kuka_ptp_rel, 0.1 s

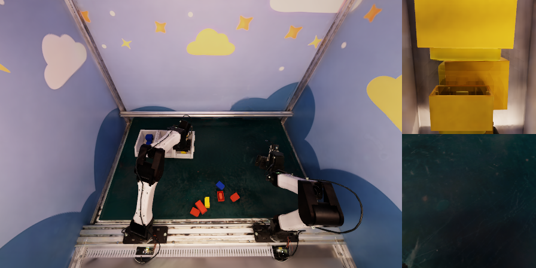R joints -2 86 29 20 10 8, 369 -350 63, 76 -20 -62, -27 -96 -1, 97. L joints -19 129 101 -48 -4 -16, 462 153 37, 25 -2 -97, -5 -100 0, 31. Camera -113 48 908, 63 -1 -78, -1 -100 0

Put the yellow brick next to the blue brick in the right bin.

L: PTP_REL {A1 -0.02, A2 0.10, A3 0.11, A4 -0.17, A5 0.00, A6 -0.02}
L: GRIP(0.0)
